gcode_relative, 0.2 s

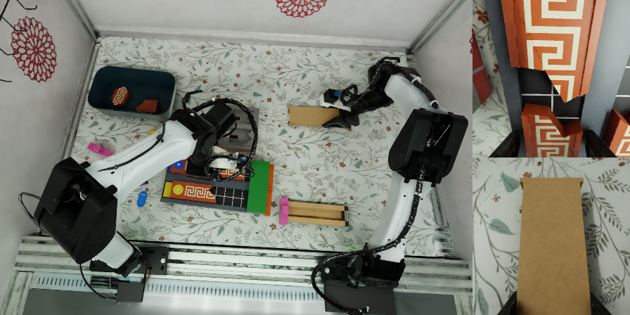R 459 -247 20, 0 64 -77, 100 1 0, 56. L 251 123 77, 0 0 -100, -100 6 0, 59. Camera 25 37 800, 34 0 -94, 5 -100 2

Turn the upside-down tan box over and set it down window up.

T1 G91 G1 X0.0 Y0.0 Z0.0 A0.0 B0.0 C0.0 S39.6
T2 G91 G1 X0.5 Y0.0 Z0.2 A0.0 B0.0 C0.0 S59.1
